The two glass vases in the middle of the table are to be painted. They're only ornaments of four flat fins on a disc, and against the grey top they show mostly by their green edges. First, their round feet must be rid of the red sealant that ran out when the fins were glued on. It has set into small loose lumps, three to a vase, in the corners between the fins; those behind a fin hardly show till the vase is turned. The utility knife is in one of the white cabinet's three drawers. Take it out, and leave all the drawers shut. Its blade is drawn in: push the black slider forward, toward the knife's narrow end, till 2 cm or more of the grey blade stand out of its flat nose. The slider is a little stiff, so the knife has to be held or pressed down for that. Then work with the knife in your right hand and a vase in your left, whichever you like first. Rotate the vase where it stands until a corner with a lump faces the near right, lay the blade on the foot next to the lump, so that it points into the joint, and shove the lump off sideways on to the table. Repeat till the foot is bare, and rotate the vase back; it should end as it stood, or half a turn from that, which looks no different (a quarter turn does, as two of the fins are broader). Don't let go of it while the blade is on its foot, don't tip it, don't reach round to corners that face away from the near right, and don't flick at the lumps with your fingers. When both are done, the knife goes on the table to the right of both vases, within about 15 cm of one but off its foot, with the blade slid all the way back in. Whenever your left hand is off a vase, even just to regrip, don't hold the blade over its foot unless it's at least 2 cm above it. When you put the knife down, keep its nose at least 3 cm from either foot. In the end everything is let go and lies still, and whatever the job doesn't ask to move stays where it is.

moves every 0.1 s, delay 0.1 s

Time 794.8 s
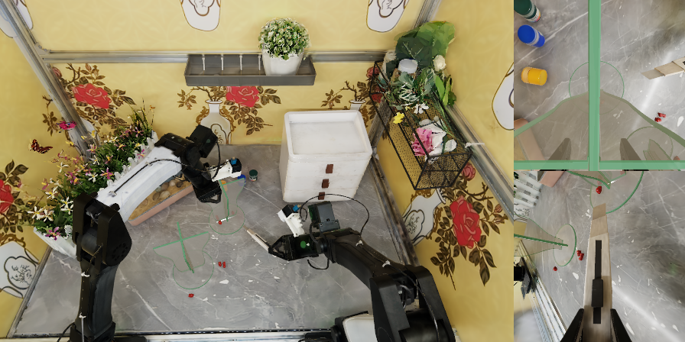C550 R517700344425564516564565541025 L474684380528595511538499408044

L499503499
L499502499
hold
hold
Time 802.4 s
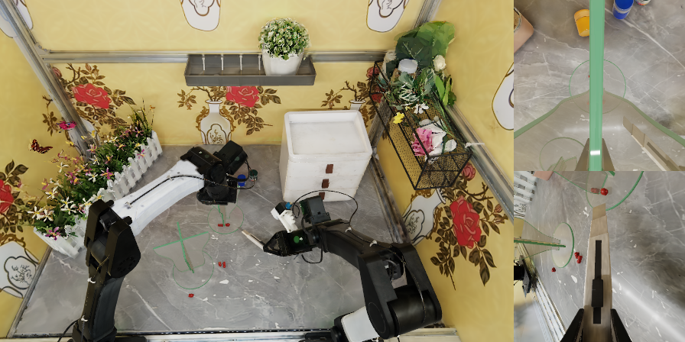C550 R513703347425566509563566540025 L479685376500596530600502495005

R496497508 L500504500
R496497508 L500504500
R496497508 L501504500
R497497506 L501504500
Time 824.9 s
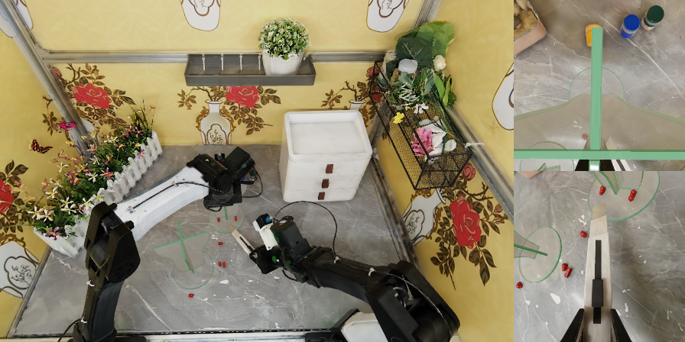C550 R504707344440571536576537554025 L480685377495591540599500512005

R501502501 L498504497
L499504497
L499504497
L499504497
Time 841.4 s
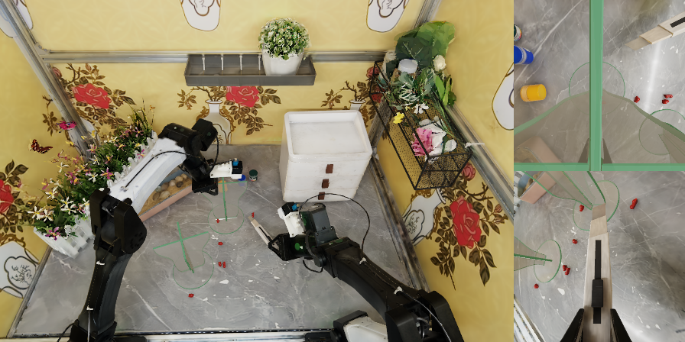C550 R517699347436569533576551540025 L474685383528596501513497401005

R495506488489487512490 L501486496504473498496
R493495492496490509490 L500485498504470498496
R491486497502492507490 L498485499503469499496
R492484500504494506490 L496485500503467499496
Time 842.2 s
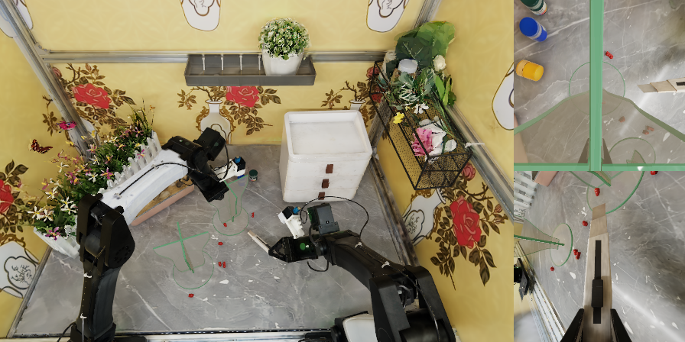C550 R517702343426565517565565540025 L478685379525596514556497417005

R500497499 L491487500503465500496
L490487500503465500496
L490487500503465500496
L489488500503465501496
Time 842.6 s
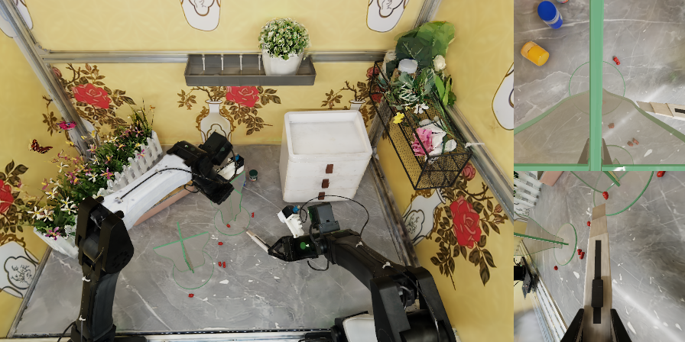C550 R516701343424564516564565541025 L480685378520596520577497436005

L489488500503465501496
L489488500503465501496
L489488501503465501496
L490488503503465501496
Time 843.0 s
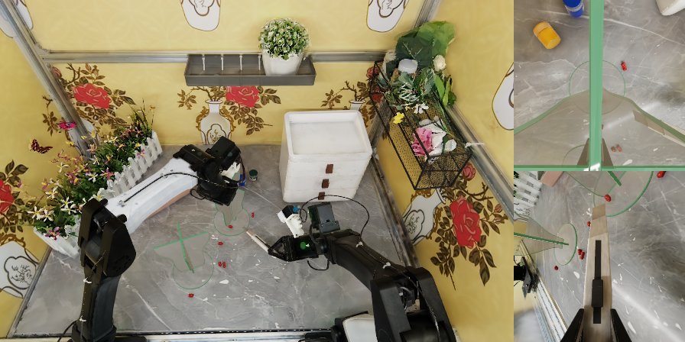C550 R516700343424564516564565541025 L481685376512596524592498460005

L491488506504468501496
L493489508505471501496
L491489508505478501496
L490489509505485501496
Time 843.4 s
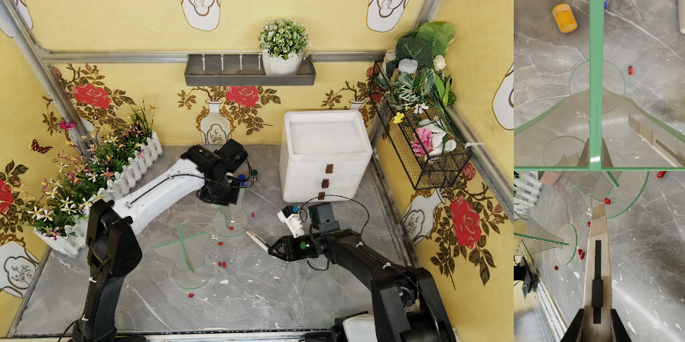C550 R516700343424564516564565541025 L482685375505597525599499485005

L489489509505490501496
L490489509505493501496
L491489509506495501496
L491489509506495501496
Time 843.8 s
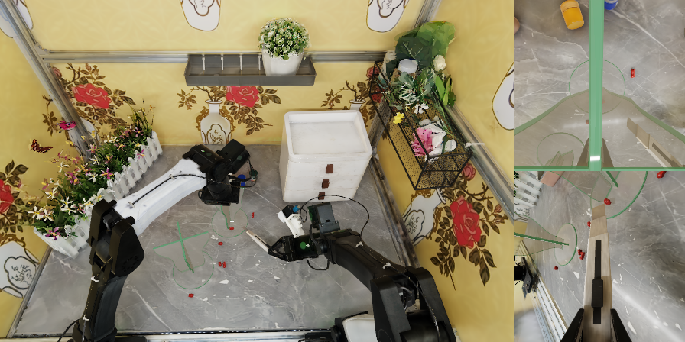C550 R516700343424564516564565541025 L481685375503597525600499492005

L493489508506497501496
L496490508505498500496
L498490508505499499496
L500490507504499498496
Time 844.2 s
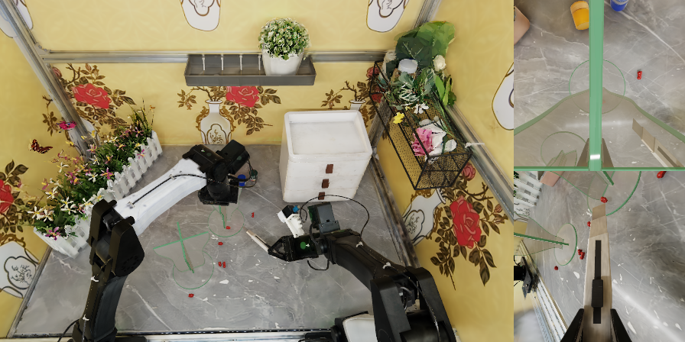C550 R516700343424564516564565541025 L480685375500597526600502494005

L501491506504500498496
L503491504503500497496
L504491503503500497496
L503492502502501497496
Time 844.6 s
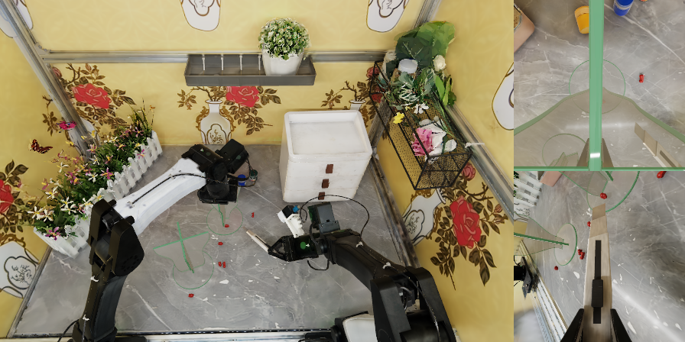C550 R516700343424564516564565541025 L479684376499596527600503495005

L502492501502501498496
L502493500
L501493500
L501495499
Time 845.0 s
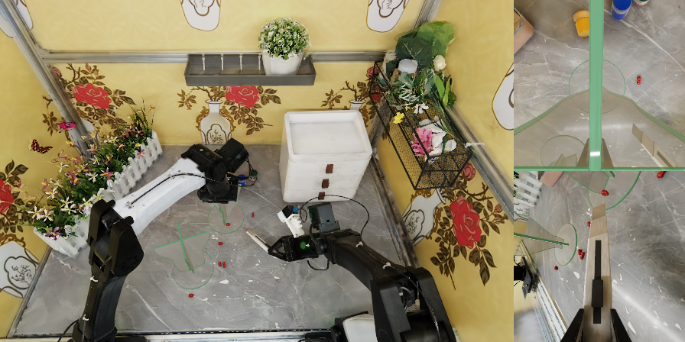C550 R516700343424564516564565541025 L479684376500596529600502495005

L501497499
hold
hold
hold
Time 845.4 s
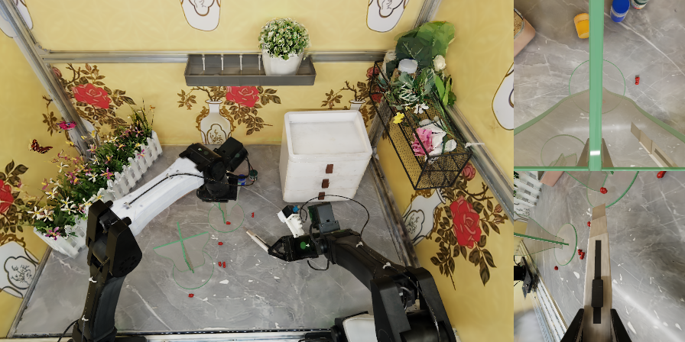C550 R516700343424564516564565541025 L479682376500596530600501495005

R495502505499499499490 L501501499497500500496
R491504510497497499490 L500501498495500500496
R487507513496496499490 L500502498495500501496
R487510511495496499490 L499511497494500502496
R487510505496496499490 L497519496493500504496
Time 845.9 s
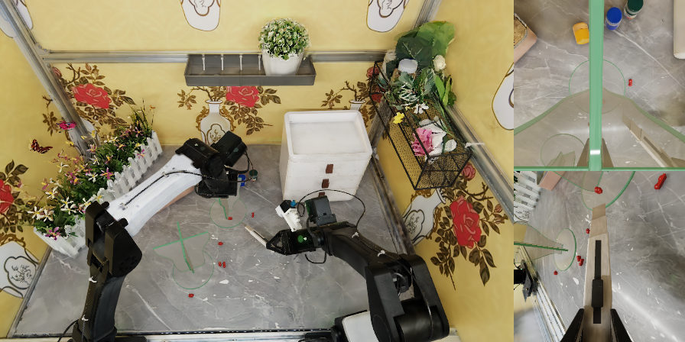C550 R515700348425564514564566540025 L480677377503595532600498495005

R491507502497497499490 L497523495493500504496
R494505500 L498522497494500504496
R497504498 L499520498495500503496
R497505497 L499516498496500502496
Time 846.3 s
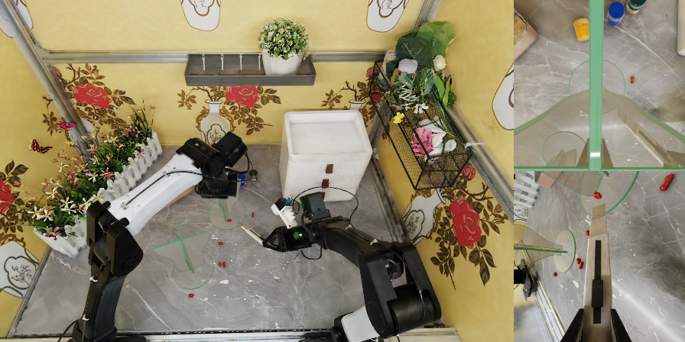C550 R513701349425565512563566541025 L480679377502596529600499495005

R497505497 L499510498497500501496
R497505497 L498507498
R498505497 L499507499
R499503498 L500509500
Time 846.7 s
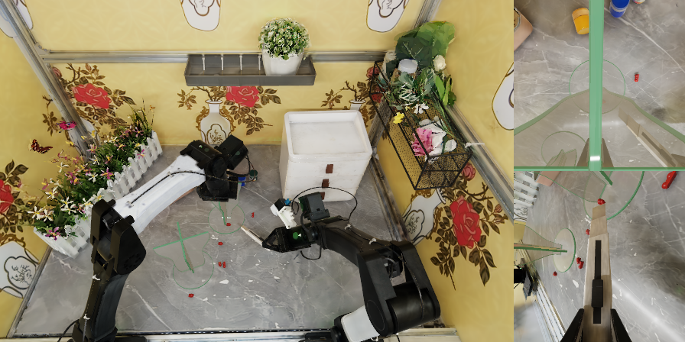C550 R512702349425565511563566540025 L479683376500597526600501495005

R500502499 L501504501
R500501499 L502503503
L501506501
L500505500
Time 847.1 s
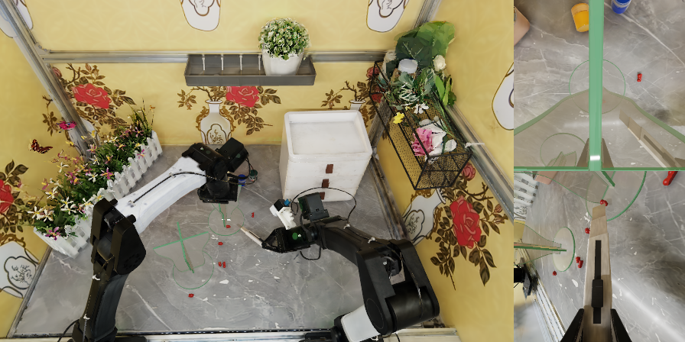C550 R512702349425565510563566540025 L479685376500597526600501495005

L499504498
L499503498
L499503497
L499503497
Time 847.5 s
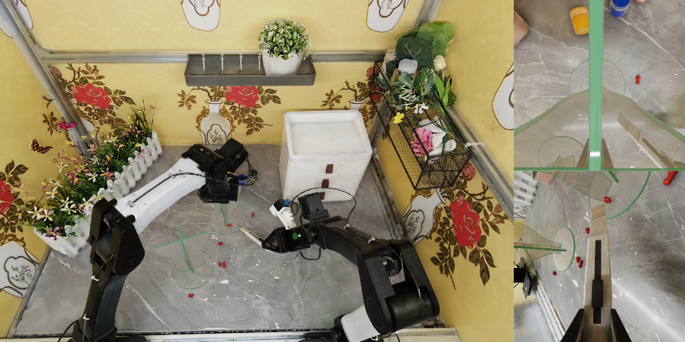C550 R512702349425565510563566540025 L480685377501596527600500495005

L499503497
L499503497
L499503497
L499503497
L499503497
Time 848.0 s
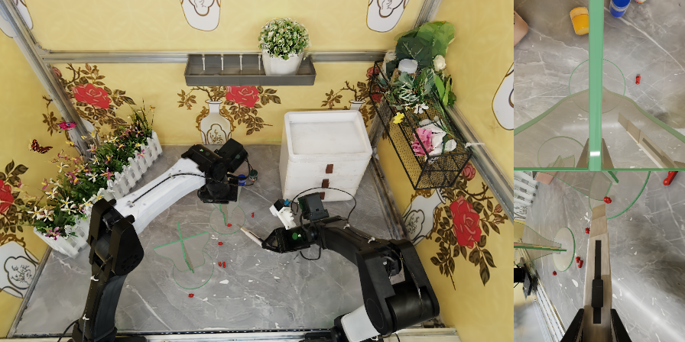C550 R512702349425565510563566540025 L480685377501596527600500495005

L499502498
L499502498
L499502498
L499502498
L499502498
L499502498
L499502498
L499502498
L499502498
L499502498
L499502498
L500502498
L500502499
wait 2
R497504506499499500490
R495507513497499499490
R492509518497499499490
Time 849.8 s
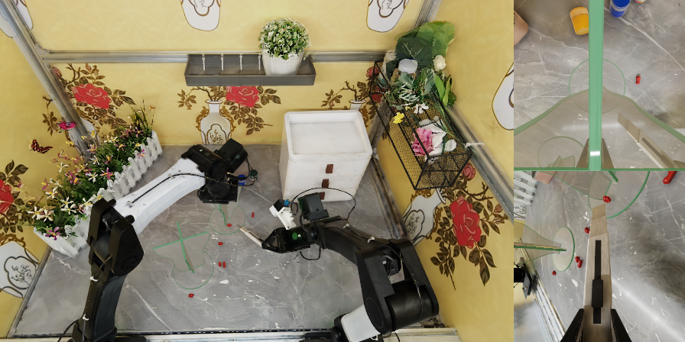C550 R512704349425566509563567539025 L480685377501596527600500495005

R492505520498499500490
R493501517
R493500515
R493500512501499500490
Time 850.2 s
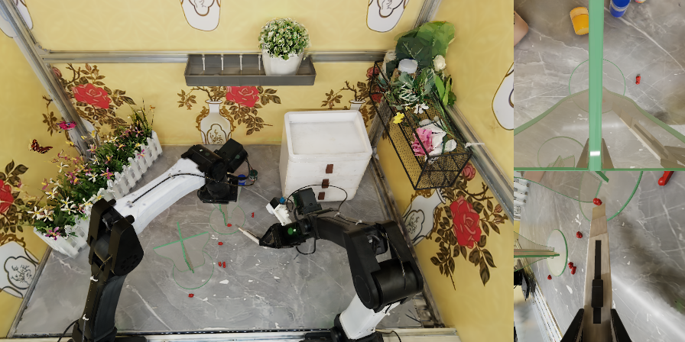C550 R510707353426567505564567537025 L480685377501596527600500495005

R492500511501498500490
R492499512
R492500511501498500490
R493501509
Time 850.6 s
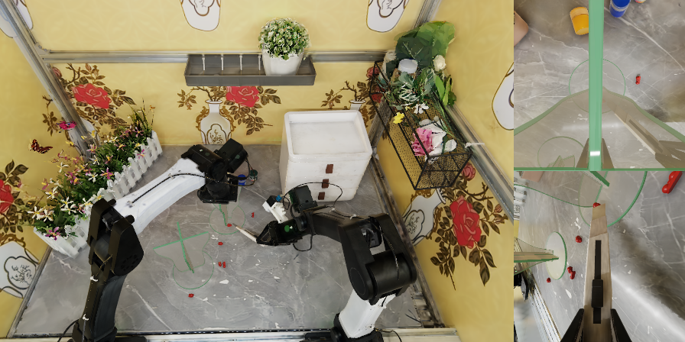C550 R508708355426567503563568538025 L480685377501596527600500495005

R495500508
R497499506
R498497506
R498497505
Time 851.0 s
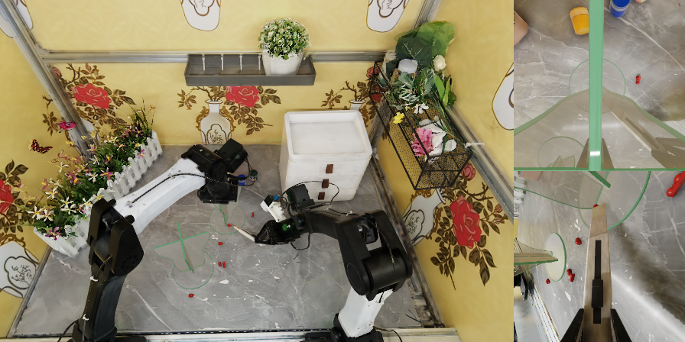C550 R507709356426568502563568538025 L480685377501596527600500495005

R498497505
R498497505
R499498505
R499499503
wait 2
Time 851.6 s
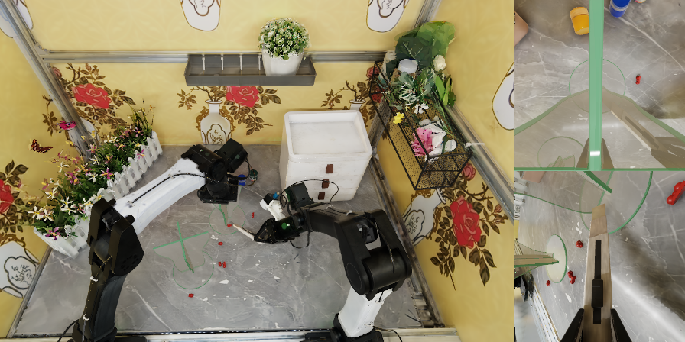C550 R506708357426567503563567539025 L480685377501596527600500495005

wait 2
R499500498
R498500496499499500490
R498501492
R498501489498498500490
R498502486
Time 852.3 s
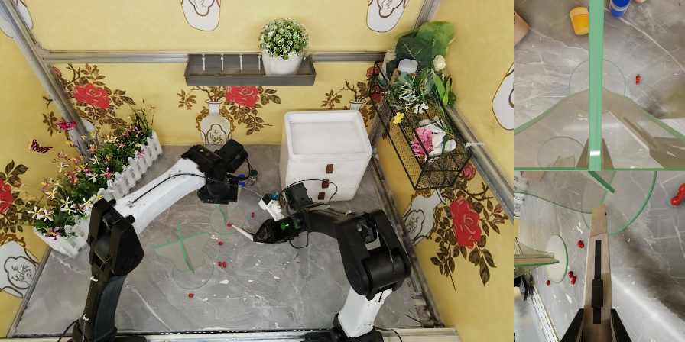C550 R505708357426567502562567540025 L480685377501596527600500495005

R499502482498498500490
R499502478497497500490
R499501477498497500490
R498499477498497500490
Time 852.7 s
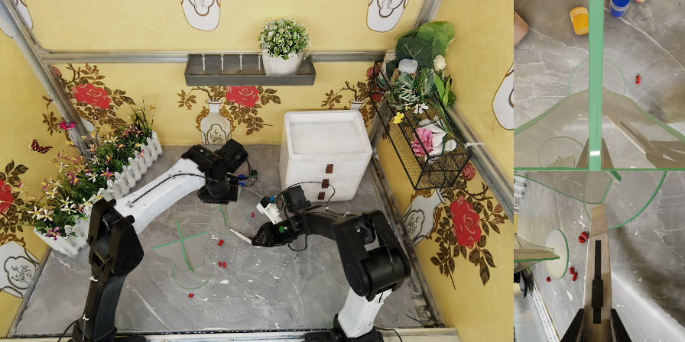C550 R504709354426568500562567541025 L480685377501596527600500495005

R499500477498497500490
R499501478497497500490
R499501479497497500490
R499501477497497500490
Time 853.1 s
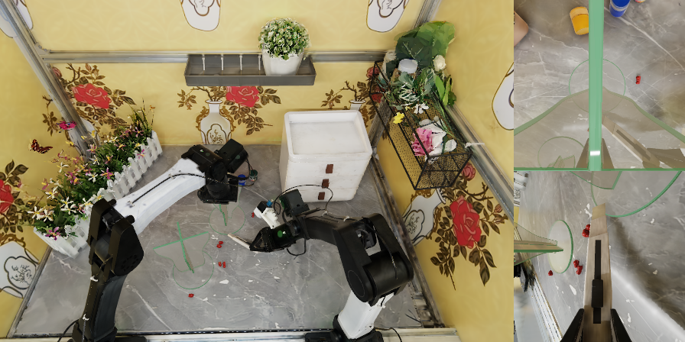C550 R503709349426568497560567543025 L480685377501596527600500495005

R500501475497497499490
R506496476499499500490
R511491478501501501490
R519487489503505502490
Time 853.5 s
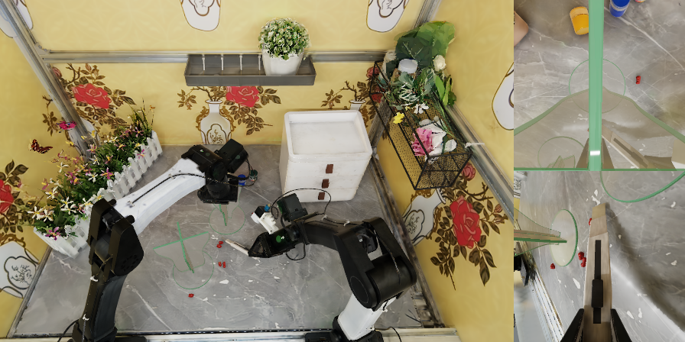C550 R502709345426568495559567545025 L480685377501596527600500495005

R521487499503508502490
R520491504501508501490
R518495504500507501490
R515497502499506500490
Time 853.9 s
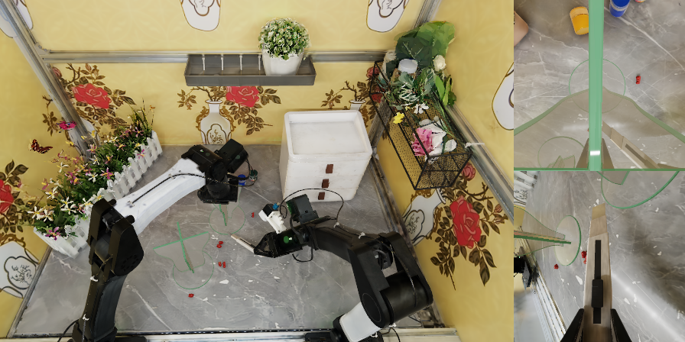C550 R507704346425566503560566545025 L480685377501596527600500495005

R514498501499505500490
R512497500499505500490
R512497500499504500490
R511497501500504500490
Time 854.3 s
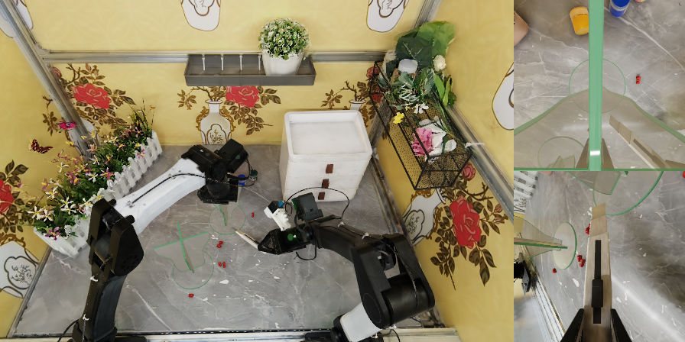C550 R509704348425566506562566543025 L480685377501596527600500495005

R512497501500505501490
R510496501500504501490
R508496499500503501490
R505497497
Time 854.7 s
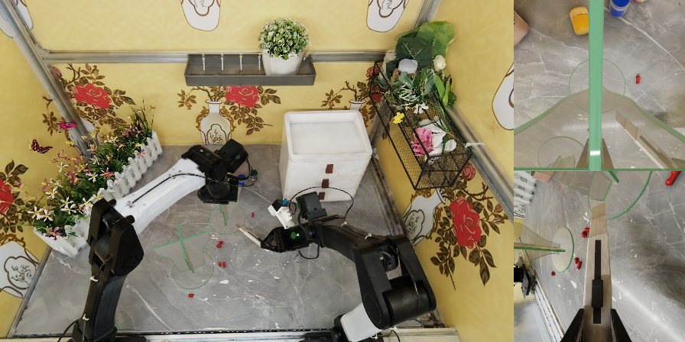C550 R511703350425566509563566541025 L480685377501596527600500495005

R504498496
R504498496
R504498496
R504498496
R504499496
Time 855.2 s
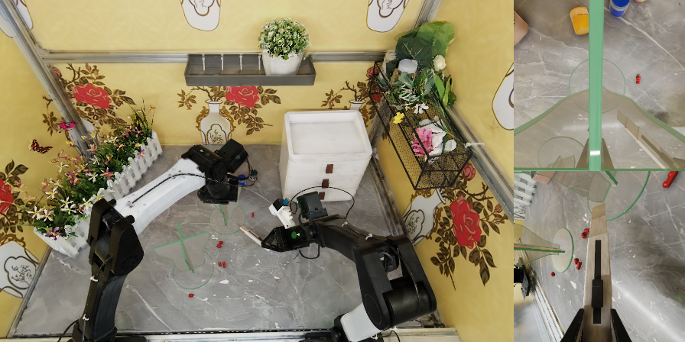C550 R512703350425566510563566541025 L480685377501596527600500495005

R502500496
R501501496
R500501497
R500500498
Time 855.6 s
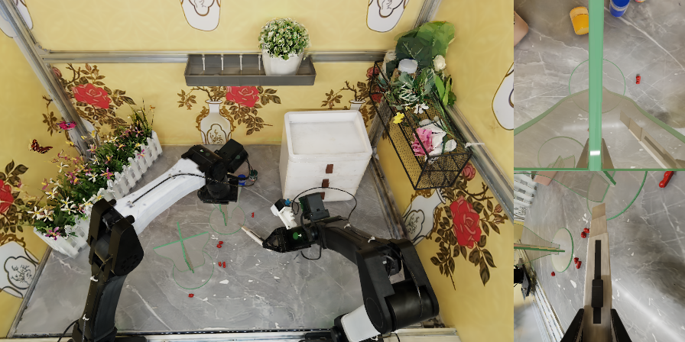C550 R513703349425566511564566540025 L480685377501596527600500495005

hold
hold
hold
hold
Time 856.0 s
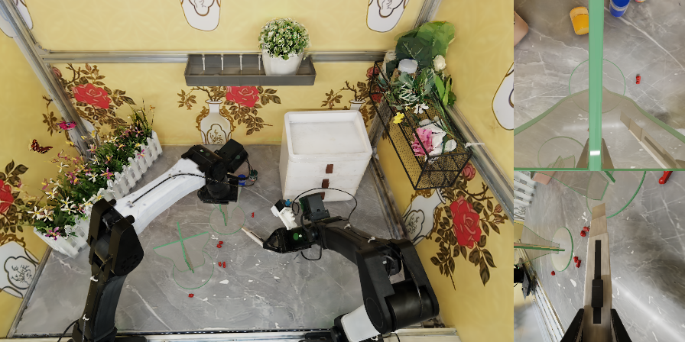C550 R513703349425566510564566540025 L480685377501596527600500495005

L499496500
L500490501
L500485501501500500496
L499481501
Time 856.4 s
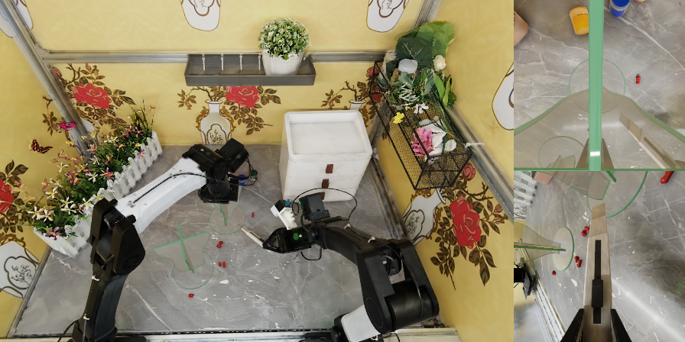C550 R513703349425565510563567540025 L480685377501596527600501495005

L498482500502503499496
L498482500503506498496
L497483500503514498496
L495483500503521498496
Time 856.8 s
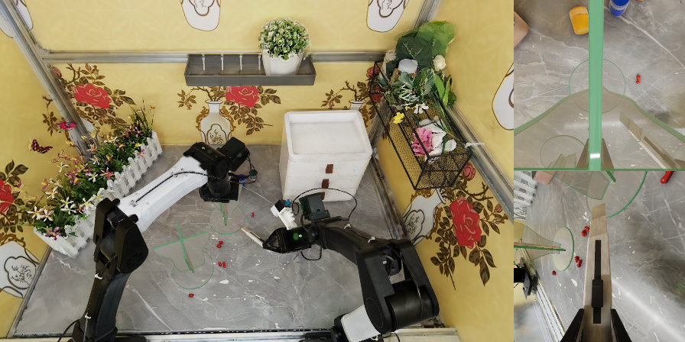C550 R513703349425565510563567540025 L480685377500597526600502493005

L495484500503527498496
L496484499503530498496
L497484498503532498496
L498484496503533498496
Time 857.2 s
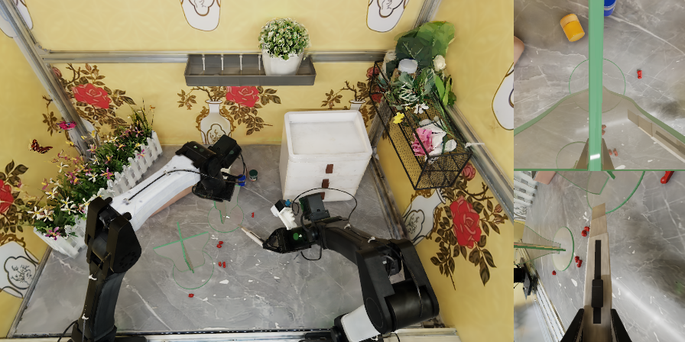C550 R513703349425565510563567540025 L477685379506597525596501473005

L499484496502533498496
L500484495502534498496
L500484495503534498496
L500484495503534498496
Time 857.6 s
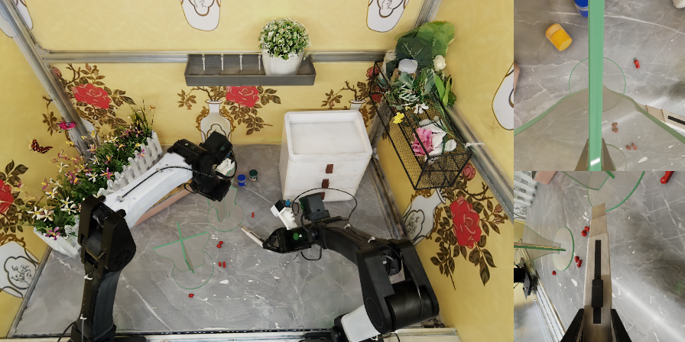C550 R513703349425565510563567540025 L475685380512597522588500452005

L500485496503534498496
L501485497503534497496
L502485499503534497496
L504485501503533496496
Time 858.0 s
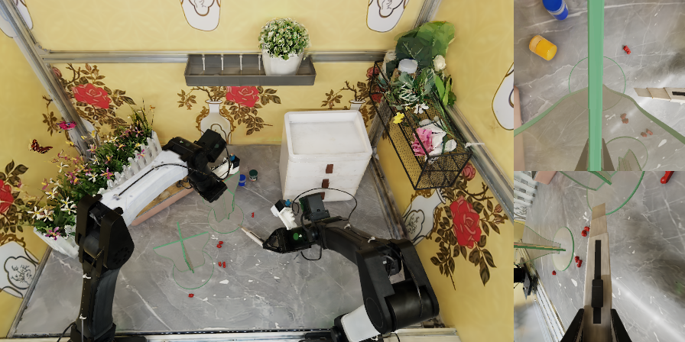C550 R513703349425565510563567540025 L474685379517597516567500426005

L506486501503531496496
L507486500503528495496
L508486499503521495496
L510486498503514495496
